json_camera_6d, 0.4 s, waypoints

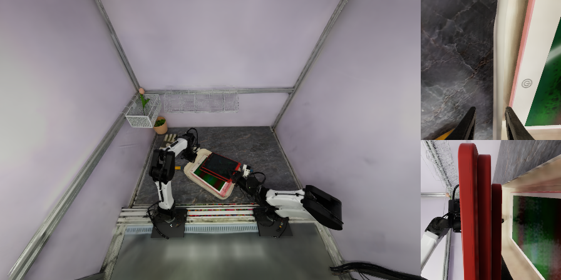R 120 200 782, -63 -47 62, 14 71 69, 15. L -142 158 934, 9 64 76, 84 36 -41, 30. Camera 879, 0 -63 -78
{"right": {"position": [0.120, 0.200, 0.782], "rotation": [0.764, -0.519, 0.384, 0.138, 0.713, 0.688], "gripper": 0.015}, "left": {"position": [-0.142, 0.158, 0.934], "rotation": [0.535, -0.680, 0.502, 0.840, 0.362, -0.405], "gripper": 0.030}}

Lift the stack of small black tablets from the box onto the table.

{"right": {"position": [0.180, 0.185, 0.762], "rotation": [0.667, -0.606, 0.434, 0.113, 0.658, 0.745], "gripper": 0.000}, "left": {"position": [-0.144, 0.158, 0.931], "rotation": [0.535, -0.674, 0.510, 0.841, 0.371, -0.393], "gripper": 0.030}}
